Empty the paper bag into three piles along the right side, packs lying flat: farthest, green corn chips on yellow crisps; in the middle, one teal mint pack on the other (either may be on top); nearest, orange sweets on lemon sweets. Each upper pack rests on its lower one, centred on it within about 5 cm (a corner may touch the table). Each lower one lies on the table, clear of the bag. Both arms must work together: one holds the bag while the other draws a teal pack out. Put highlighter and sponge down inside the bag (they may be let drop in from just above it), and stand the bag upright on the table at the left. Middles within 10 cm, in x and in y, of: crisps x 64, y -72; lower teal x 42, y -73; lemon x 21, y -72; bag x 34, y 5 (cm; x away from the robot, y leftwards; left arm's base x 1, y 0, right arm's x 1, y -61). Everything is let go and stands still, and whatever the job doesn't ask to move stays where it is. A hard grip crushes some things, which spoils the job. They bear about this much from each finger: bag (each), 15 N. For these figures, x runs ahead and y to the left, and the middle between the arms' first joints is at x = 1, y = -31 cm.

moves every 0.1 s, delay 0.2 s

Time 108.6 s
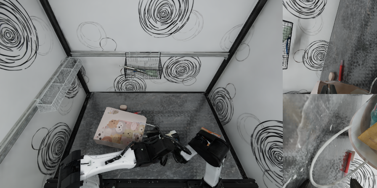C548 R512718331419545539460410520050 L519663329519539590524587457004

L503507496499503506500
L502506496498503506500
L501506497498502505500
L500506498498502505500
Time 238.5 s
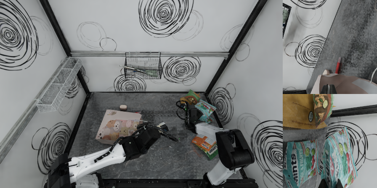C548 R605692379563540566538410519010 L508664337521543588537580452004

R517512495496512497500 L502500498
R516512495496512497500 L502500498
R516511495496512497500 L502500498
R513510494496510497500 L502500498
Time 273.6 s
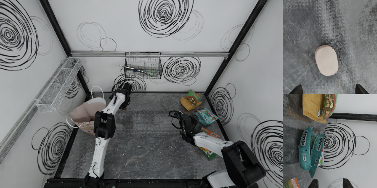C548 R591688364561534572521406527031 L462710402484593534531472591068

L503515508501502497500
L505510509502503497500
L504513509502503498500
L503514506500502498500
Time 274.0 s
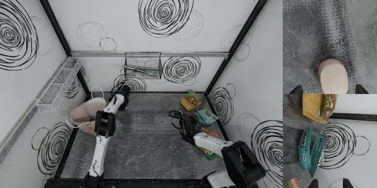C548 R591688364561534572521406527031 L459718404484594530528475593068

L502514505
L502511505
L503509506501502498500
L503508507501502498500
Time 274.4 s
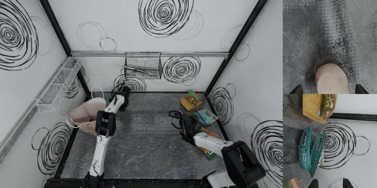C548 R591688364561534572521406527031 L459722405484594530529475593068

L503507506501503498500
L504505505501503498495
L503505503501502498495
L503505502500502498495
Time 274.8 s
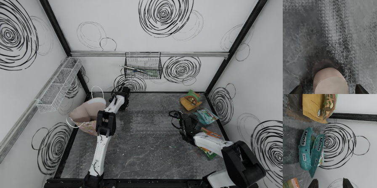C548 R591688364561534572521406527031 L458723406484594531529475592068

L503506501500502498495
L503506501499502498495
L503507501499502498495
L503506500499502499495
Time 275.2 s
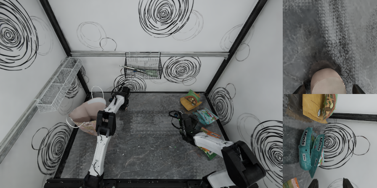C548 R591688364561534572521406527031 L458723407484594532529474592060

L502505500500502499495
L502505500500501499495
L502505500499501499495
L501505499499501499495
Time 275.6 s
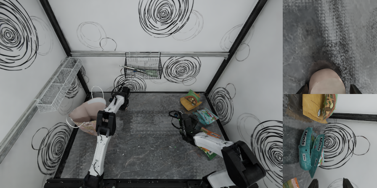C548 R591688364561534572521406527031 L459724407485594532529473592053

L501505499499501500495
L500505499499500500495
L500505499499500500495
L500505499499500500495
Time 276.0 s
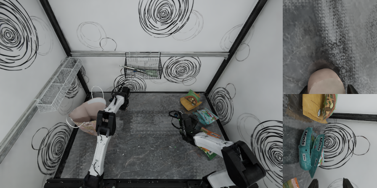C548 R591688364561534572521406527031 L459724407486594532530473591046

L500505499499500500495
L500504499499500500495
L500504499499500500495
L499504499499500500495
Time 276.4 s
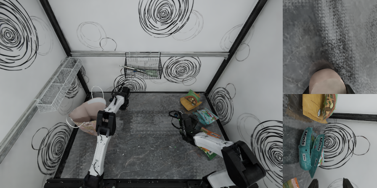C548 R591688364561534572521406527031 L459724407487594532530473591039

L500503499499500500495
L500503499499500500495
L500503499499500500495
L499503499499500500495
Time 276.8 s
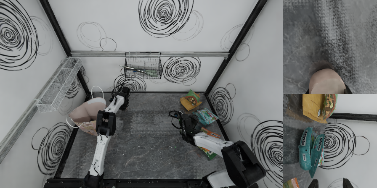C548 R591688364561534572521406527031 L459724407487594532530473591035

L500503499500500500508
L500503499
L500503499
L499503499
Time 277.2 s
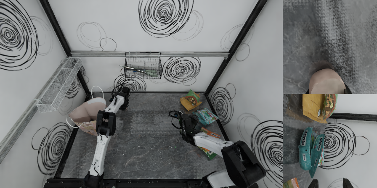C548 R591688364561534572521406527031 L459724407487594532530473591034

L500503499
L500503499
L500487498
L499471498
L504453495501503502500
L509435493503507504500
L516419489507512507500
L513426491508510507500
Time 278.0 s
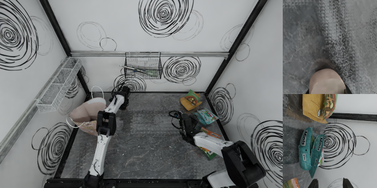C548 R591688364561534572521406527031 L459723406486595529531476592034

L518412489512514508500
L511422494512510506500
L508415489512512508500
L503429493511508507500
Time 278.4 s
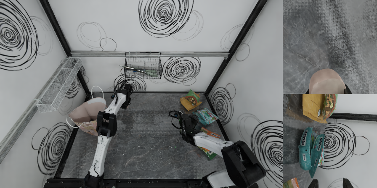C548 R591688364561534572521406527031 L464712403486594531543477588034

L504420486512511509500
L501430489511508507500
L503418482513512508500
L501428488513509506500
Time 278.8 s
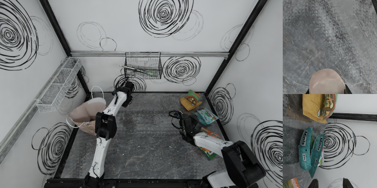C548 R591688364561534572521406527031 L466702400484592536552477582034

L500418482513511508500
L500428489513508506500
L496421480513511508500
L495432483512508506500
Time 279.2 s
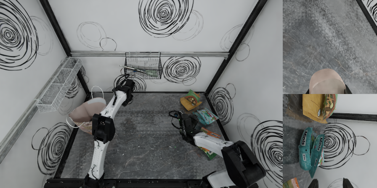C548 R591688364561534572521406527031 L467691396483590541562477575034

L491421476513510508500
L492430483512507506500
L486424476512510508500
L480418471512511509500
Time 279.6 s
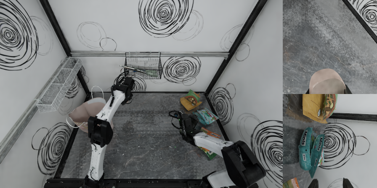C548 R591688364561534572521406527031 L466680392483587546570478568034

L482427474512509508500
L473423471512509508500
L463425468511509508500
L467439474509506507500
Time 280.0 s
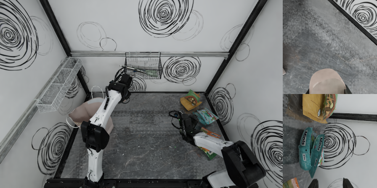C548 R591688364561534572521406527031 L464667387483584552578480559034

L459438472509505506500
L456438470509506506500
L453442468507506505500
L453444466507505504500
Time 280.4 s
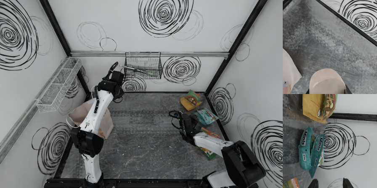C548 R591688364561534572521406527031 L453657382481582554583483554034

L459449467507505504500
L477457474507505502500
L477463472505506501500
L474468470503506501500
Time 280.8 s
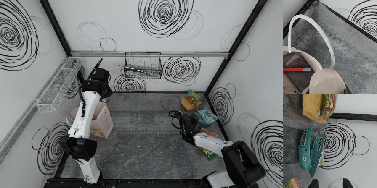C548 R591688364561534572521406527031 L437649376479582554584487553034

L466469466503505501500
L467478464500504499500
L474488464498505497500
L482495469497505496500
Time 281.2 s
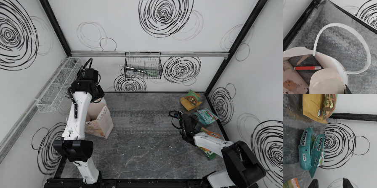C548 R591688364561534572521406527031 L426649371480585549585490551034

L491494475499505497500
L497491480501505497500
L501489483502504497500
L500488484503503497500
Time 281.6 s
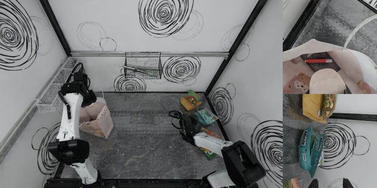C548 R591688364561534572521406527031 L418655365485591539585492551034

L500487485503501498500
L500487487504501498500
L501485488504501499500
L500485489504501499500
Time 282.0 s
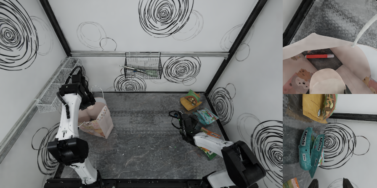C548 R591688364561534572521406527031 L417659363490593535586491550034

L500485490504501500500
L500487490504501500500
L501487491504501500500
L501484492505501500500
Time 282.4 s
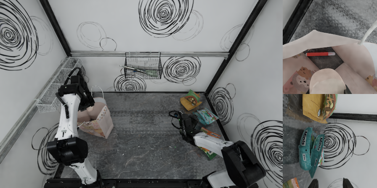C548 R591688364561534572521406527031 L416661361492594532586490551034

L501481494506500501500
L501480494506500501500
L502480494506500502500
L502480494506500502500
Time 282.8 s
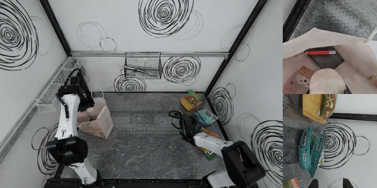C548 R591688364561534572521406527031 L416662361493595531586490551034

L501481494506500502500
L502482495506500501500
L502486496505500501500
L501493499
hold
L500503503
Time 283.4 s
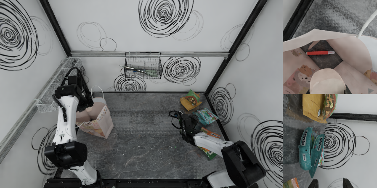C548 R591688364561534572521406527031 L416657359492593536586488550034

L500503503
L500503503
L500503503
L500503502
L499503502
L499503502
L500503501
L500503501
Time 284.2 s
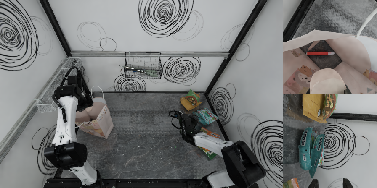C548 R591688364561534572521406527031 L416657359492593537586488550033

L500503501
L500502500
hold
hold
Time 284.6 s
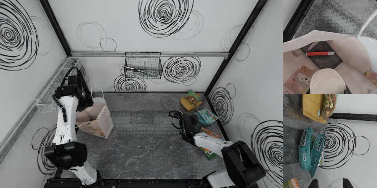C548 R591688364561534572521406527031 L416657359492593536586488550033

hold
hold
L500499500500500500535
L500499500500500500535
L500498500500500500519
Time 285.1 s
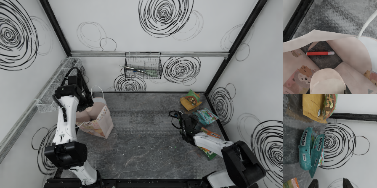C548 R591688364561534572521406527031 L416658359492593536586488550041

L500497500
L506481493504502501500
L512465487508504501500
L516451478512504502500
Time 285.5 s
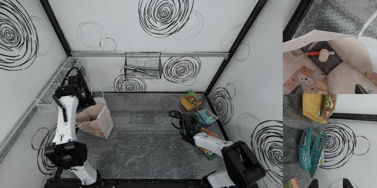C548 R591688364561534572521406527031 L416658359492593536586488550068

L519440470515505503500
L518437462516504503500
L515440458515503503500
L510461469510502502500
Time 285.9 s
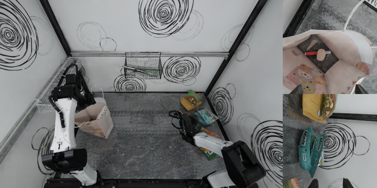C548 R591688364561534572521406527031 L420647355492589545588485546068

L506480481504501501500
L503494491
L502498496
L501497497
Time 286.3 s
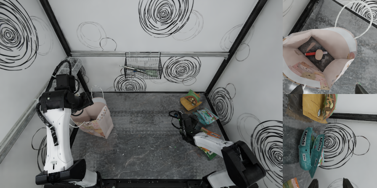C548 R591688364561534572521406527031 L423635347491583554589482543068

L501497498
L501496498
L501497499
L500498499
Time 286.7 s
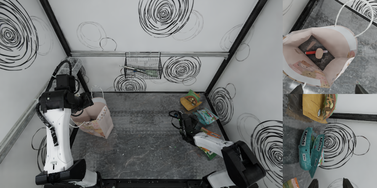C548 R591688364561534572521406527031 L423635346491584554589482543068

hold
hold
hold
hold
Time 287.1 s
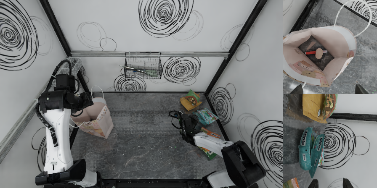C548 R591688364561534572521406527031 L423634346491584554589482542068

hold
hold
hold
hold
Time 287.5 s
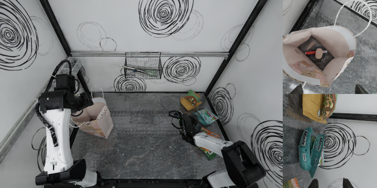C548 R591688364561534572521406527031 L423634346491584554589482542068

hold
hold
hold
hold
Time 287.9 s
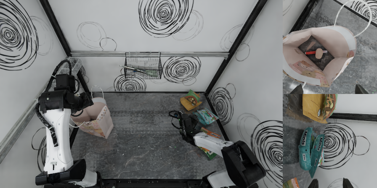C548 R591688364561534572521406527031 L423634346491584554589482542068

hold
hold
hold
hold
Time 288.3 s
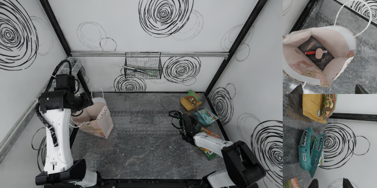C548 R591688364561534572521406527031 L423634346491584554589482542068

done
